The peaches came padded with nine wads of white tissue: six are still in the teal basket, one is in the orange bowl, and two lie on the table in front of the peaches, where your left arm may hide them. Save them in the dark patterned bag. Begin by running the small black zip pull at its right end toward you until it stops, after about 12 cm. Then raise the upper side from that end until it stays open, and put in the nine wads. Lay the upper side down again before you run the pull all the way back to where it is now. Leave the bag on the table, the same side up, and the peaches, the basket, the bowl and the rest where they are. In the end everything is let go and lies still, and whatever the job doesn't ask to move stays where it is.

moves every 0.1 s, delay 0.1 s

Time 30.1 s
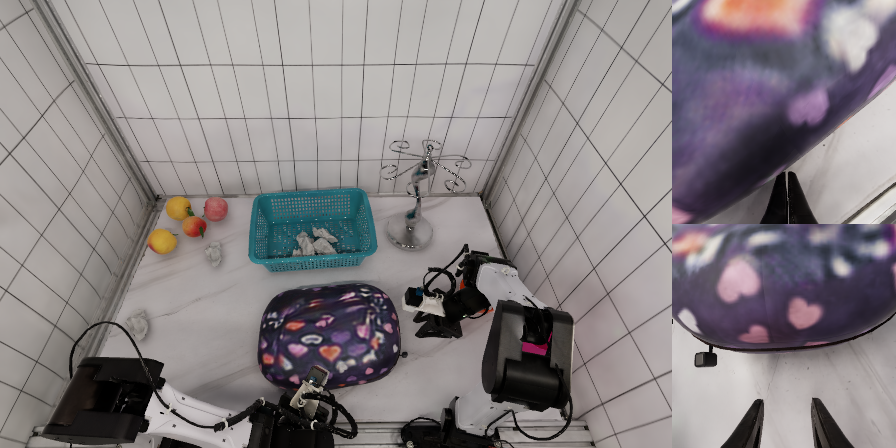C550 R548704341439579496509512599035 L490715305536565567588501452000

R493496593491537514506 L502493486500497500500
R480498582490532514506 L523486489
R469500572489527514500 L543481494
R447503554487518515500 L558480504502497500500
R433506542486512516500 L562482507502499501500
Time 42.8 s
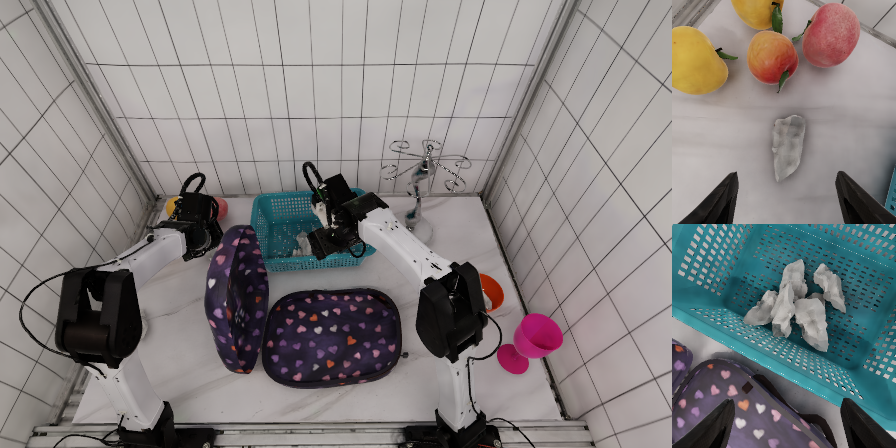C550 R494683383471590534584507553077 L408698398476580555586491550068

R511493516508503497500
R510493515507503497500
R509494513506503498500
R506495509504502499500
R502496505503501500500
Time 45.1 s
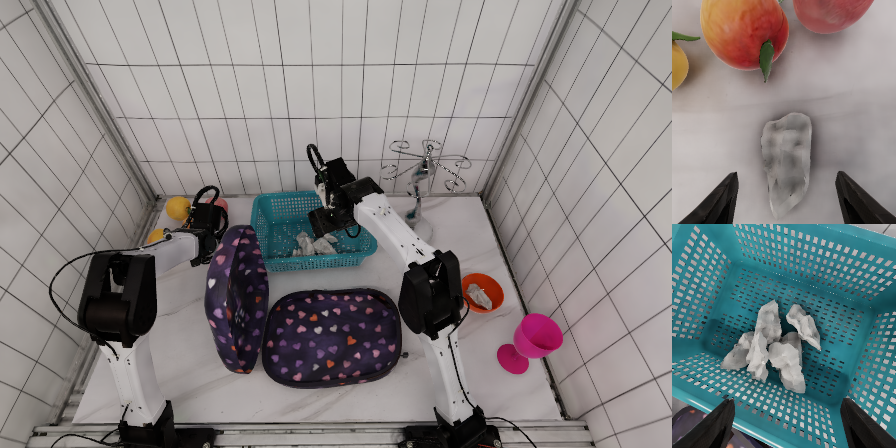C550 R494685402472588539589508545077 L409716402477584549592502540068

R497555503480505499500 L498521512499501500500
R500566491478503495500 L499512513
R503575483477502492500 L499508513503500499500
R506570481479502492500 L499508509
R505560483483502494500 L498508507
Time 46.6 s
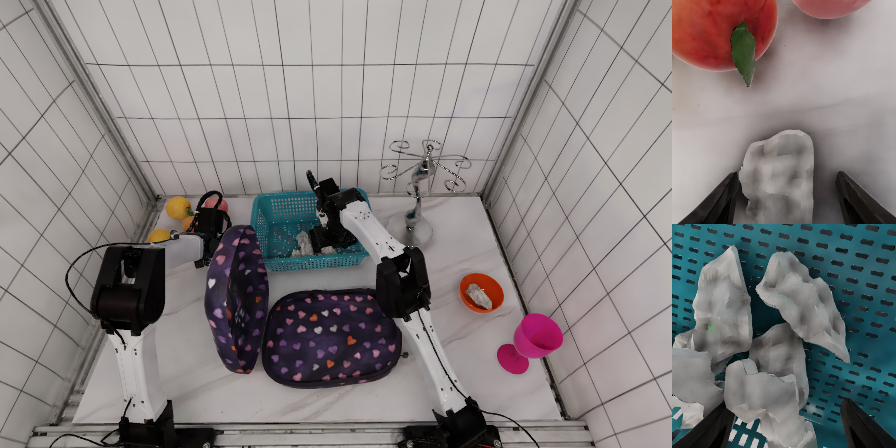C550 R493713403480597516592513536077 L409722406478584550592501539068

R500509496497500499500 L500506495497500500500
R501508497 L500506494497500500500
R501504498 L500506494497500500500
L500506494497500501500
L500506494
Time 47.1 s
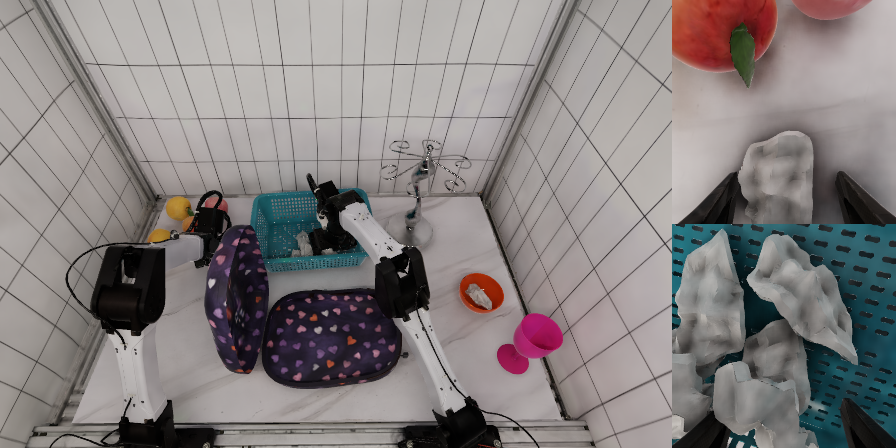C550 R494716402480597514593514535077 L409722406478584550592501539068

L500506495
R500500500 L500505495
L500505495
R500500500500500500460 L500505495498500500460
R500500500500500500460 L500505495498500500460
R500500501500500500460 L499505495497500501460
R500500501500500500460 L498505494497500501460
R499500501501500500460 L498505494497500501460
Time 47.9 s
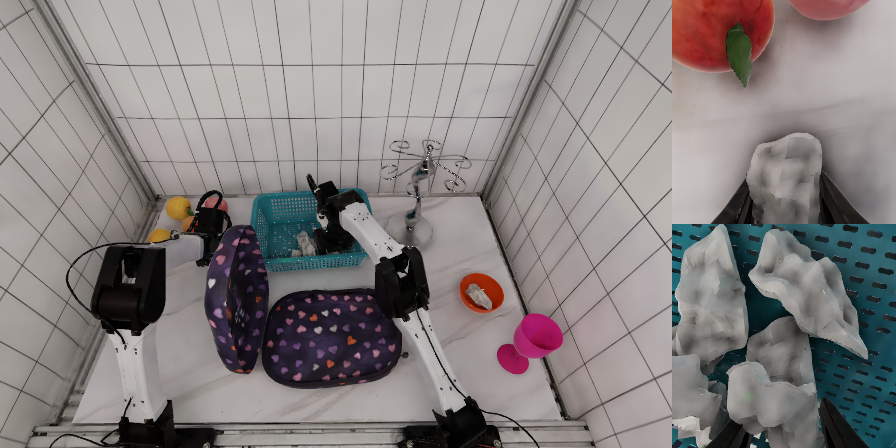C550 R494716402481597513593514535047 L409722406479584551592500538041

R499499501501499500460 L498505494497500501460
R499490505503500502490 L498492495500500501490
R500482508505500503460 L498480495503500501490
R499465512509500505460 L498460494507500501490
R497449515513500507460 L499440494512500501490
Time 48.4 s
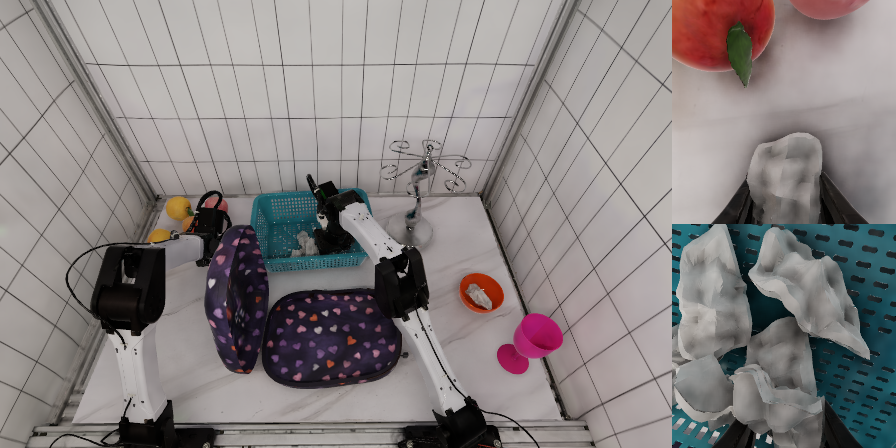C550 R494716402481597513593514535041 L409722405479584550592501538041

R497422515518500509490 L502420488514503501490
R498397514522499511490 L506401489518507500490
R499389511523499512490 L509386486521511500490
R500394508523499512490 L512384481521514499490
R500418502519499510490 L514389473518516499462
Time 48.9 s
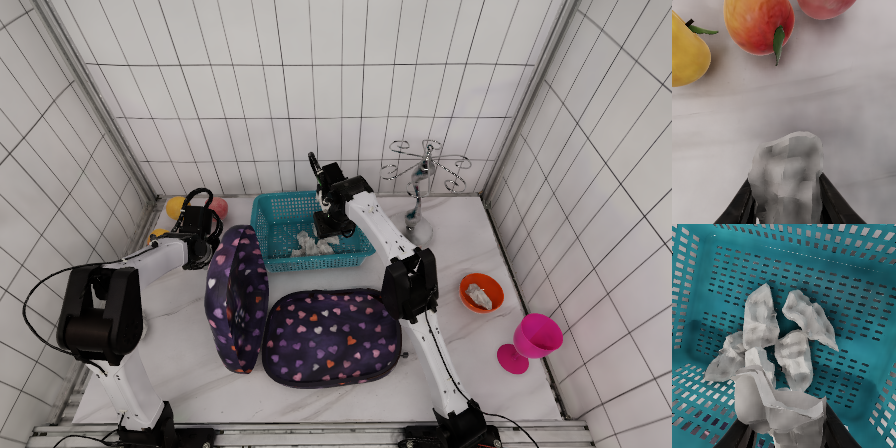C550 R492694405472592527591516537040 L408705392480584551594503533039

R499438496516499508490 L516395467515517499462
R498460475510494501490 L517399462514518499462
R495472459506489495490 L519398460514519499490
R493477440503484491490 L520393460515520498490
R489479427503481488490 L520389460516520498490
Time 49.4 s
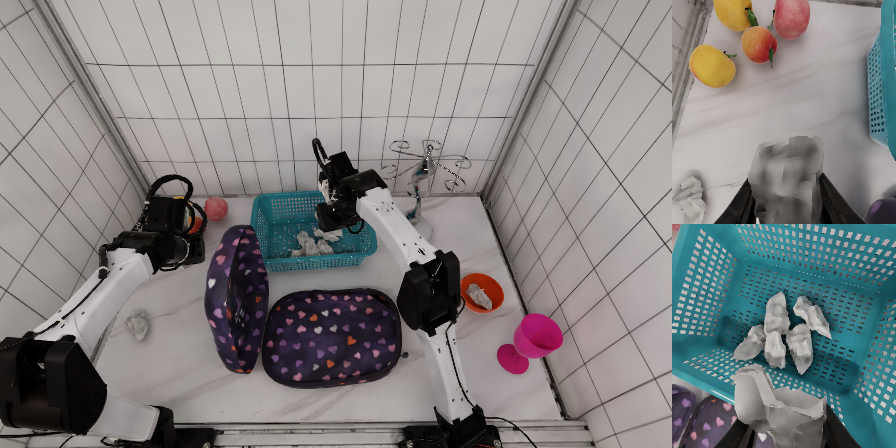C550 R494681397469589533589515543040 L411676375490582557599502515039

R491485419501480486490 L524392459516520498490
R495490420501481485490 L529399457515519498490
R497498439504482490490 L539406458517523498490
R500505455506483495490 L545411459520527497490
R498509471510482502490 L554415463523530496490
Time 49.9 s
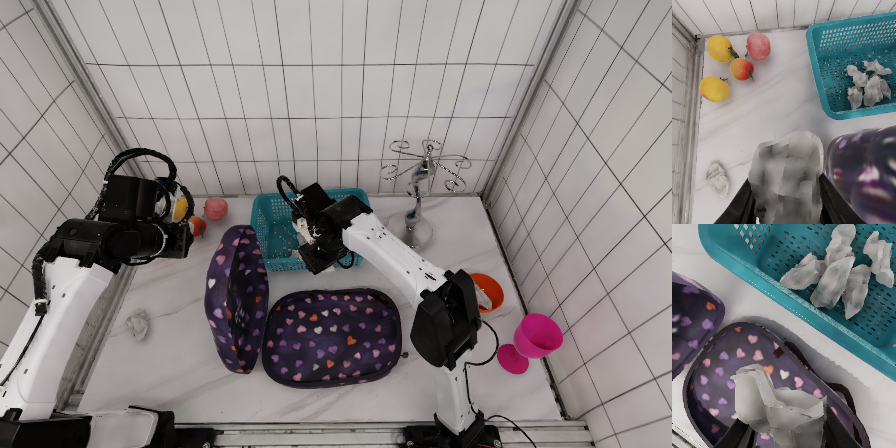C550 R488681365476595520576505565040 L421647361504578562600502491039

R492508482514481508490 L561415466527532494490
R485509487517478514490 L567420465529533493490
R477509488519476517490 L566426463529533492490
R472510489519473519490 L563435455525534492490
R469510491520472520490 L559440451521534492490
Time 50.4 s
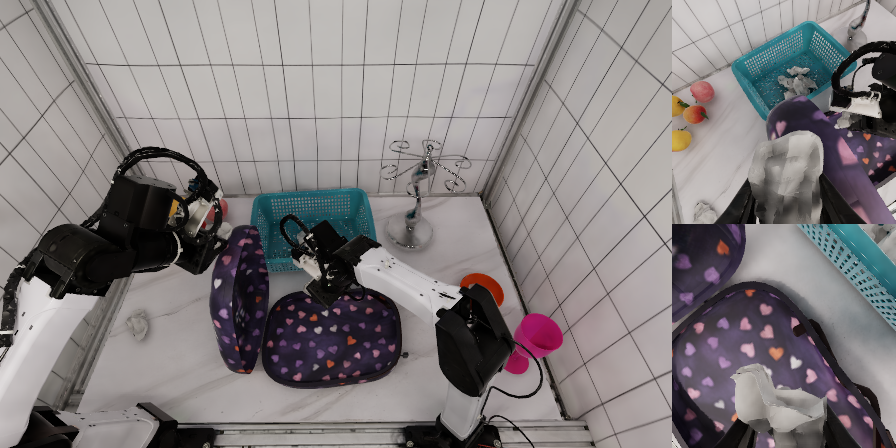C550 R490695354469593520560503580040 L447632348532570563586506449039

R468516496518477519490 L557450443517535493490
R468522498516482517490 L555461438514536493490
R469524504511488511490 L554471436511536494490
R470529509506492506490 L553475436509535494490
R476524510503495502490 L543474449508528492490
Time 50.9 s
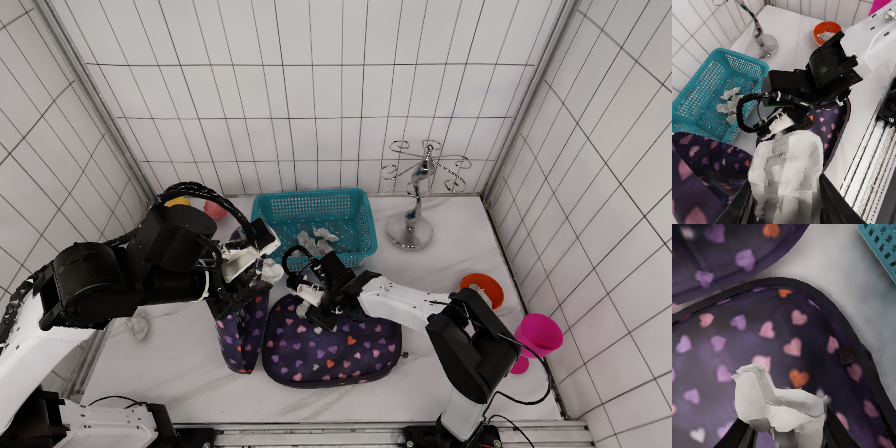C550 R484710350454586520541501591040 L472629324556571542549513414039

R483516507501496500490 L532469462508521489490
R485497507503497502540 L515462480508511485490
R485487507504497504540 L506457490507506482490
R489488504504498504540 L503456495507503481490
R492492501503498503516 L502456496507502481490
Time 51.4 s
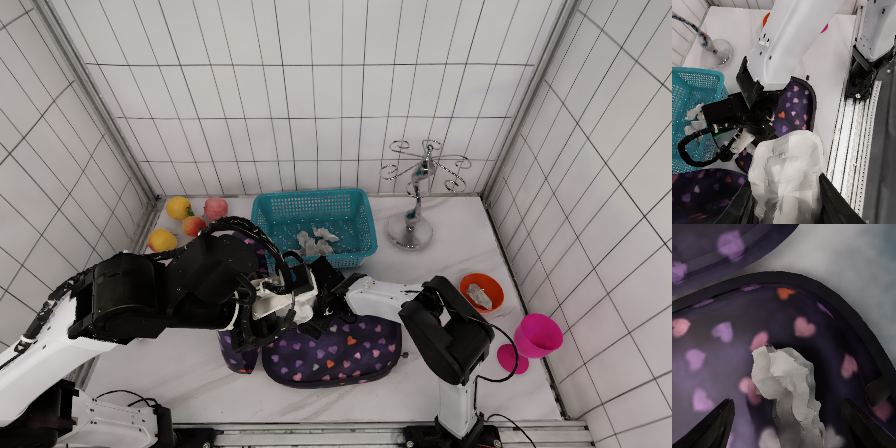C550 R481717352455588517540502592079 L482634313559576529528515405039

R492493501503498502512 L502455497507502481490
R492493501503498502505 L502456497507502481490
R493493501503498502500 L502457497506501482490
R495493503503499502500 L503464498505501485490
R497494504 L506477500503501489490
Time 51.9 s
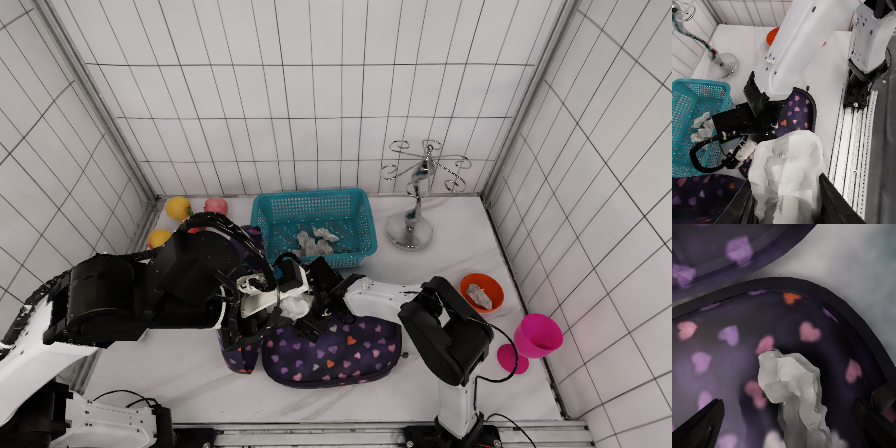C550 R480717351455587517538502592092 L481627312565569532528516406039

R501480506 L508491502502500494490
R506467507 L508500502
R514447513 L505504502
R522434514 L502506502
R531436527498510499496 L501505502
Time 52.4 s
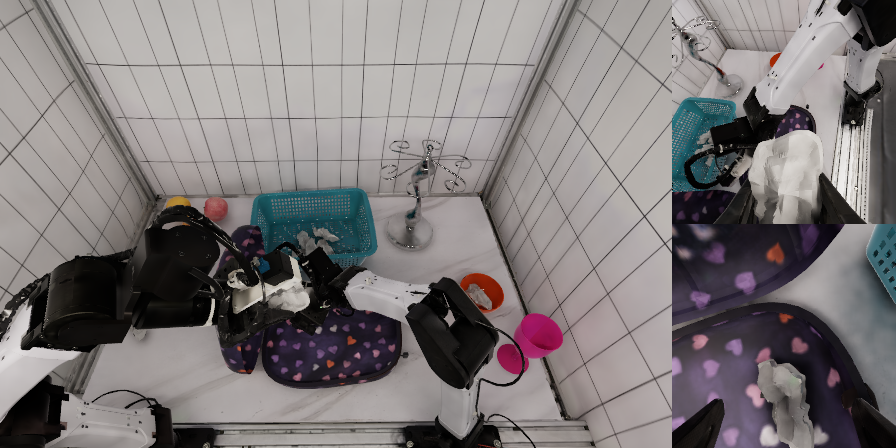C550 R479707355452585520537499593092 L483621312572562533529517406039

R536447532495519498500 L500504501
R540466540492529496491 L500503501
R543479548491538495493 L500503501
R543489554490542494491 L500503500
R543498556489544494494 L499502500
